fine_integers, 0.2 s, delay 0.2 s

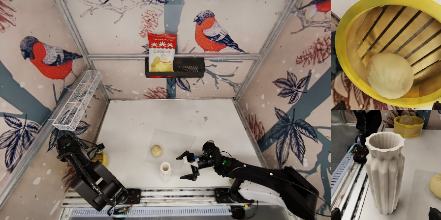R 112 -11 141, -11 94 -32, 99 12 -1, 90. L 162 521 116, 14 26 -95, -76 -59 -28, 87. Camera -111 71 887, 64 -1 -77, -1 -100 0
11172,-1148,14081,-13462,-15000,-9546,9020,16195,52109,11569,-25619,12192,-216,8694

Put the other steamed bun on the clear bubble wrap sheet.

11168,-1147,14104,-13434,-15000,-9537,9020,16604,52158,11978,-25321,12529,-634,8688
